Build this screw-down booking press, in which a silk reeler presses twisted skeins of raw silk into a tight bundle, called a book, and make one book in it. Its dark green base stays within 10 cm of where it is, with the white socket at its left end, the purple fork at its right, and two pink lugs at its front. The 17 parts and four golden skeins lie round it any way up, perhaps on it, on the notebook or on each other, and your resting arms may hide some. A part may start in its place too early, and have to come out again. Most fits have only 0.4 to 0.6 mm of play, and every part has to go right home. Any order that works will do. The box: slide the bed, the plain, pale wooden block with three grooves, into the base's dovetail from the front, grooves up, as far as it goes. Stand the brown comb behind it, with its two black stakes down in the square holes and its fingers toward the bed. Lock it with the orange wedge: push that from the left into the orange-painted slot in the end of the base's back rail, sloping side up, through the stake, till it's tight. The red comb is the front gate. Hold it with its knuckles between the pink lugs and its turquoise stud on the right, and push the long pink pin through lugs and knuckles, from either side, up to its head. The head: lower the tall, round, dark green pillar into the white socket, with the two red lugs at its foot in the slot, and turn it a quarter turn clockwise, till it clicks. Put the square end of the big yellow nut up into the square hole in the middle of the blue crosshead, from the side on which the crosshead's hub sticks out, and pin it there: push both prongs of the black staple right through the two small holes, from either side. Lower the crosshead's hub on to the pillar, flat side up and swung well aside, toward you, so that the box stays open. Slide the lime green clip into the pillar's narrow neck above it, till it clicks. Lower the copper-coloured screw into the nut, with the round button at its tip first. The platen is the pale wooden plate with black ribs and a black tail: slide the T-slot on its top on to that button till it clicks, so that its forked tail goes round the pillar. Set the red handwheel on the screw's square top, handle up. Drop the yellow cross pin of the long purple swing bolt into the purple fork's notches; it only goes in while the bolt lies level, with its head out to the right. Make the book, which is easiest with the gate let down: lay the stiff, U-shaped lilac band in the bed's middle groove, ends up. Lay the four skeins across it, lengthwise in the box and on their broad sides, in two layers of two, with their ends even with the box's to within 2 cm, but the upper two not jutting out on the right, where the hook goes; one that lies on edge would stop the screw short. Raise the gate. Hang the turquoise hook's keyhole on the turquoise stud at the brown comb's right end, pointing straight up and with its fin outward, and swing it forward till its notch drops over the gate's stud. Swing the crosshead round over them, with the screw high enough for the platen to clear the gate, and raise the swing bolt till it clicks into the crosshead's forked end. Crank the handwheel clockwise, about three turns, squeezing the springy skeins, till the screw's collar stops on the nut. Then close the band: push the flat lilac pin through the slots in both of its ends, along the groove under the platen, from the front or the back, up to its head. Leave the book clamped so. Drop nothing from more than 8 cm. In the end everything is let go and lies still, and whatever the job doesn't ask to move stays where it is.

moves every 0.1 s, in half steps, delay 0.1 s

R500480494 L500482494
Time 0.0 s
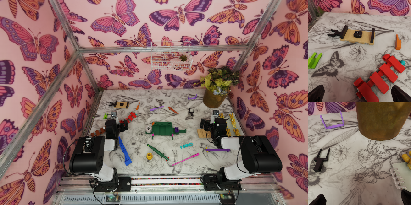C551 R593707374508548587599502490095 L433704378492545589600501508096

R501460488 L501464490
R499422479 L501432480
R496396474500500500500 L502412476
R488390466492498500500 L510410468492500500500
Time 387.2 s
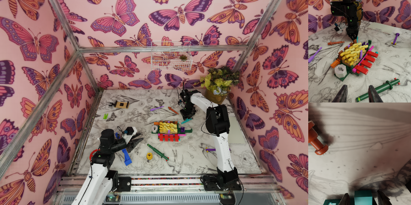C551 R558718384501600492591503541034 L480677334582529549551501414032

R501506496
hold
hold
hold
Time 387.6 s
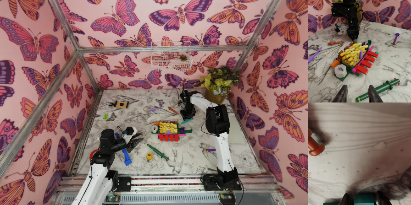C551 R559719384501600491591503541034 L480677334582529549551501414032

hold
R500498500500498500466
R500498500500498500466
R500498500500500500480
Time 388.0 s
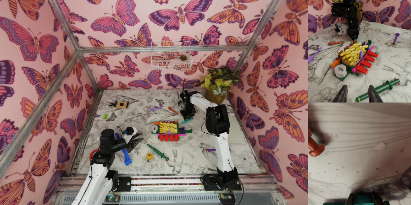C551 R559719384501600491591503541021 L480677334582529549551501414032

R500498500500500500480
R500498500500500500480
R500478500
R500460498
R507444496510504501490
R511432497524508502490
R520436495538514504490
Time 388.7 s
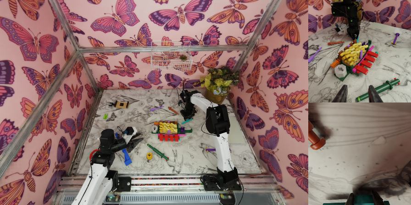C551 R559718382501599490591503541021 L480677334582529549551501414032

R524440504550520505490
R524454519560524507490
R526466527564526506490
R525470533566526507490
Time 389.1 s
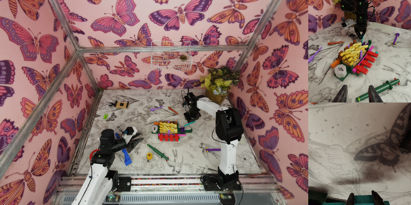C551 R564714374499600507594498534021 L480677334582529549551501414032

R523466539568526507490
R522460543572528508490
R523456545574528509490
R526452544574528509490
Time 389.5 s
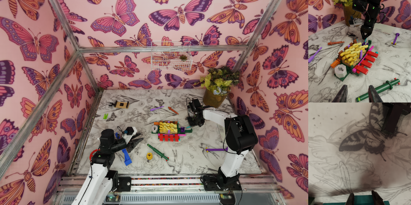C551 R567716371500596527597493525021 L480677334582529549551501414032

R525450546574528509490
R528446544574530509490
R528444544574530509490
R528440542576530509490
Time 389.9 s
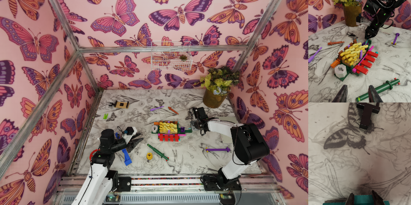C551 R572717369502585552599490511021 L480677334582529549551501414032

R529440539575530507490
R530440535575530507490
R531440531575530507490
R533438525574530509490
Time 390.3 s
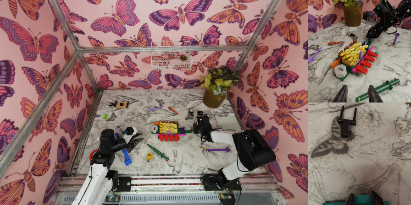C551 R576717369507571570600491499021 L480677334582529549551501414032

R532438521572530508490
R529440522570528510490
R525442523570526510490
R519454523560522509490
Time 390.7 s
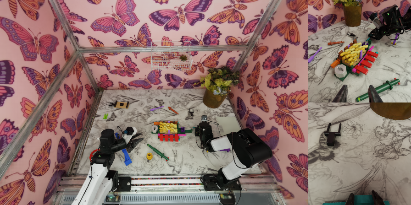C551 R581717368515553583599493487021 L480677334582529549551501414032

R513462522547518508490
R508464518535514507490
R507472514527510507490
R503478511523508506490
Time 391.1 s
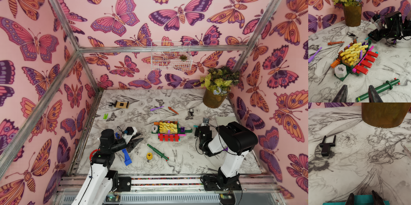C551 R582718369520540589598496480021 L480677334582529549551501414032

R501482511519506505490
R502486509517506504490
R500492506514504503490
R501498504512504503490
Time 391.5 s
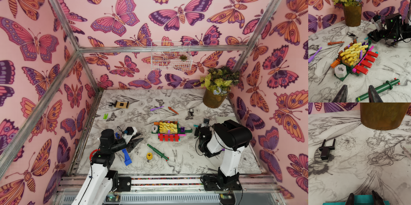C551 R582718370520536591598499479021 L480677334582529549551501414032

R501498504508504502490
R501498502506504501490
hold
hold
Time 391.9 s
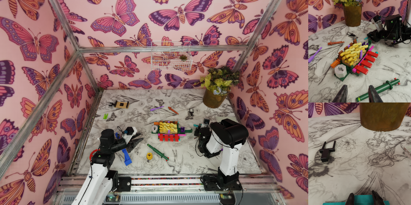C551 R582719371520534592598500478021 L480677334582529549551501414032

hold
hold
hold
hold
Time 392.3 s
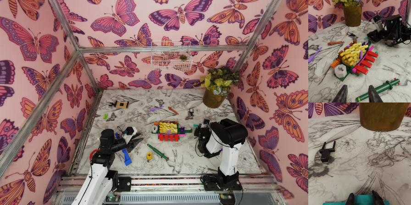C551 R582719371521533592597500478021 L480677334582529549551501414032

hold
hold
hold
hold
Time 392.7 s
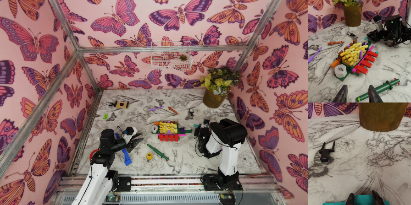C551 R582719371522533592597500477021 L480677334582529549551501414032

hold
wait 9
R500498500500498500514
R500498500500498500513
R500498500500498500512
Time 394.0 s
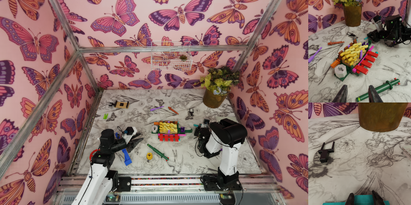C551 R583719371522533592597500477027 L480677334582529549551501414032

hold
hold
R498498501
R493492486
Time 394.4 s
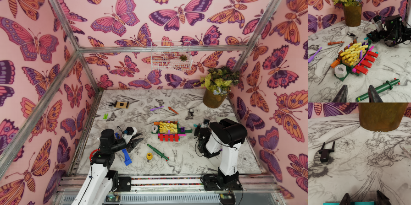C551 R582719371522533592597500477033 L480677334582529549551501414032

R490486468
R489482454
R489476454
R495478462503506503500
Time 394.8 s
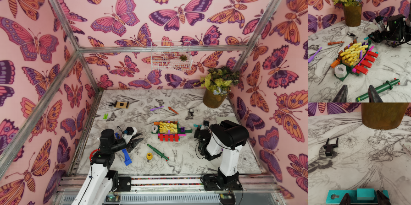C551 R580718366519534592598500480033 L480677334582529549551501414032

R500484467503508503500
R504490476501508502500
R505494479500508500500
R507492479500508500500
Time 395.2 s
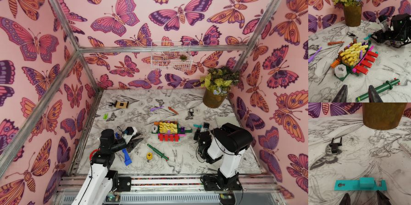C551 R579716362519533592598500480033 L480677334582529549551501414032

R504490476502506500500
R504490476
R504492476
R505492481502506500500
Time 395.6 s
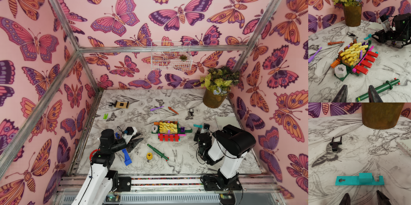C551 R578715360519533592598500479033 L480677334582529549551501414032

R506492485502506500500
R509494490502506500500
R508496492
R508496494
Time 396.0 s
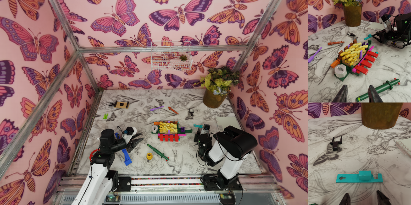C551 R578714358520533592598500479033 L480677334582529549551501414032

R508496494
R506496493
R505496495
R503498497
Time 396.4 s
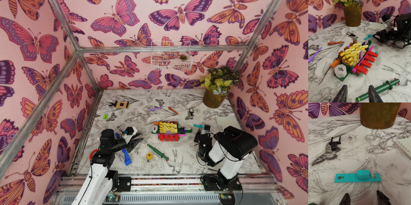C551 R579714358521533592598500478033 L480677334582529549551501414032

hold
hold
hold
hold
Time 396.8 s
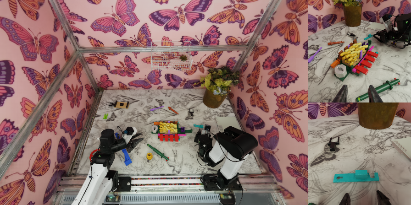C551 R579714357522533592597500477033 L480677334582529549551501414032

R485496486497496505467 L501498511
R474492471491492510467 L503498519
R462490455488490515486 L503496530
R462500447481490516500 L504488534
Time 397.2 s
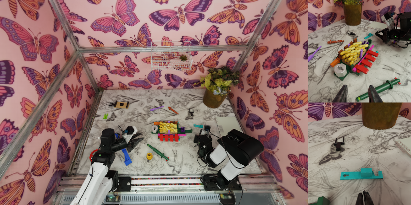C551 R576711356517532593598505480000 L480679335582531548551498414032

R464520437472490513500 L503480528509500498500
R468532430464490511500 L504476517511500499500
R468532424462490511500 L501478511509500498500
R463526420462488511500 L500480508509500498500
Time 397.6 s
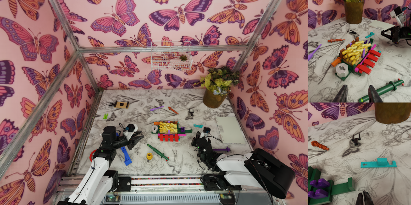C551 R567706347504538593598518489000 L480680338582532548551497414032

R477524445470494505500 L500482506506500500500
R479518445471496507500 L501484504
R476514440471496509500 L501486504
R463500437474492514500 L500492502
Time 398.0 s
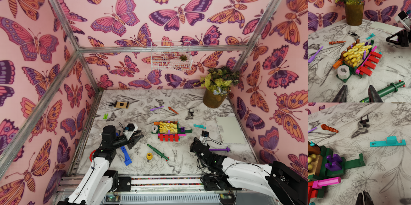C551 R560708336492551586597524494000 L480678339582530548551499414032

R458488438477492519500
R461494434475492516500
R464496433473492516500
R460492432475492518500
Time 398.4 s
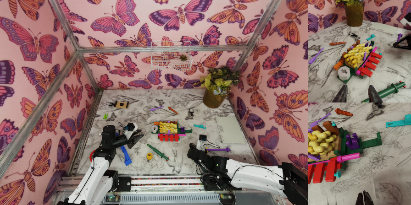C551 R552706327480556581594534500000 L480678339582530548551500414032

R458488431474492520500
R456488431474490520500
R453486432474490520500
R451484432474490522500
